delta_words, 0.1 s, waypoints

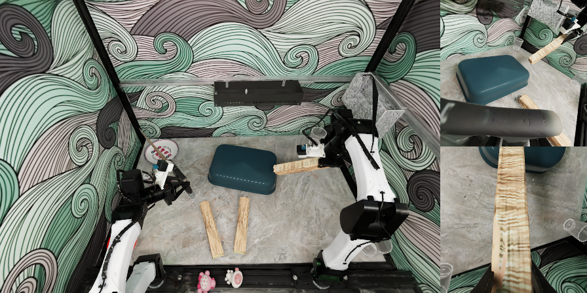R 370 638 484, -3 97 26, 15 -25 96, 35. L -151 638 401, 80 25 54, 59 -29 -75, 27. Camera 897, -2 74 67, 100 3 0

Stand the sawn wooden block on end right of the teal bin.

R right 47 up 16 near 11 tipnear 1 tipright 12 close 35 L left 2 down 8 away 5 tipaway 1 close 27
